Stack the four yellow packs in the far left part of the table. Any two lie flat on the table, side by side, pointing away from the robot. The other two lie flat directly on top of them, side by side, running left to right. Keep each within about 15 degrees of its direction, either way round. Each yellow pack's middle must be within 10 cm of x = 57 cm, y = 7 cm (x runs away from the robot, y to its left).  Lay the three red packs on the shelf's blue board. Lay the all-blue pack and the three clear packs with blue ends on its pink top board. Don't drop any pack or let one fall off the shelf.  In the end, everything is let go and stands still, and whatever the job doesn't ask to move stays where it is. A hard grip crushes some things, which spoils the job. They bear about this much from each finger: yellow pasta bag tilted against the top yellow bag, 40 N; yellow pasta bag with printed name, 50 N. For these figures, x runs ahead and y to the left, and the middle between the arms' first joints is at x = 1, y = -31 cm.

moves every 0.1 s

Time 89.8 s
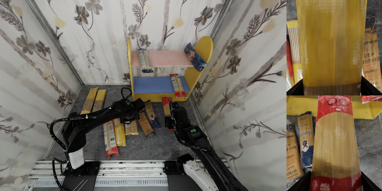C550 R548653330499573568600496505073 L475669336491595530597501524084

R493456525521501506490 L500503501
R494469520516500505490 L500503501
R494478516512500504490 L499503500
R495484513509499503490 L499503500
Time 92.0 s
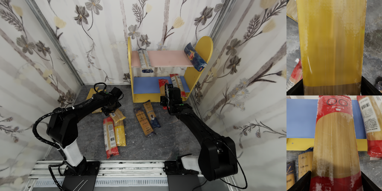C550 R544648371496565576600500505073 L435671357480593530571493570084

R497504566500499500490 L428483553511466492500
R498505562499499500490 L433484558511466493500
R499507558498500501490 L436488561511467493500
R500512544497500501490 L445492555508470494500
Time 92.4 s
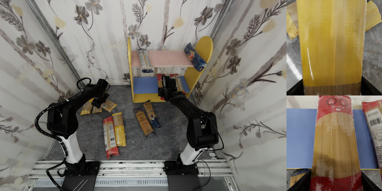C550 R543651393496565576600500505073 L412669375473592529541483590084

R501519532495500501490 L451493548506473495500
R501522514495500500490 L459491541506477496500
R501521503496500500490 L464490536505479496500
R502515496496500500490 L469489530505482496500
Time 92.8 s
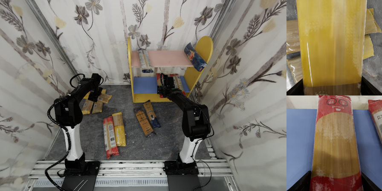C550 R543657400497567574600500504073 L398670389470591527518478596084

R502508494 L471490527504484497500
R502507494498500500522 L474493526505486497500
R502506494498500500522 L476495528506488497500
R502507493497500500520 L480505532508491498500
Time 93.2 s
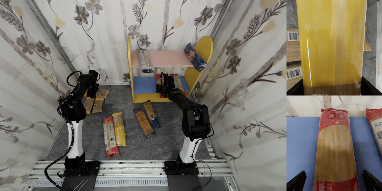C550 R542653403496561579600501505093 L390671399467591527505474596084

R504519485491500499500 L482513535510494498500
R505520474486500499500 L487521529508496499500
R506514469485500498500 L491523528509498499500
R506503453485500498500 L495514521508499499500
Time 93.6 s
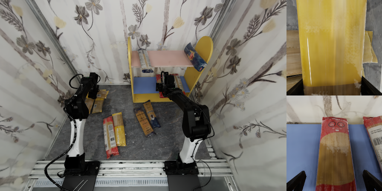C550 R542649403496559581600501505093 L386682404467591526502473596084

R507495440485500498500 L497505516508499499500
R506500440485500498500 L497497510506499499500
R505515445483500498500 L498495507505499499500
R505537459481500498500 L498490507505499499514
